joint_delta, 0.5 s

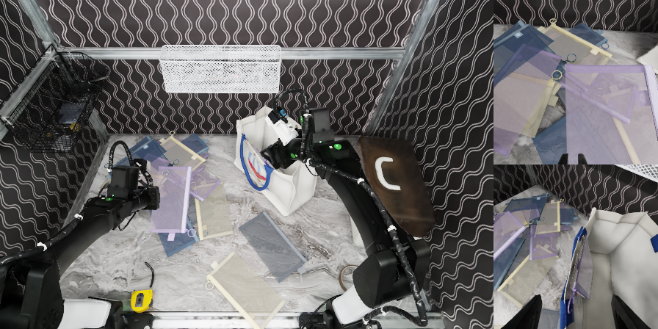R joints 15 90 91 -40 -20 -18, 410 -133 299, 61 53 -59, 67 -74 3, 70. L joints -9 78 47 -17 3 -7, 362 240 126, 66 -15 -74, -9 -99 12, 11. Camera -129 -55 885, 63 0 -78, 0 -100 0

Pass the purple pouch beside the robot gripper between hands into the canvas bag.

R483392465364355526501 L341358390629419492489
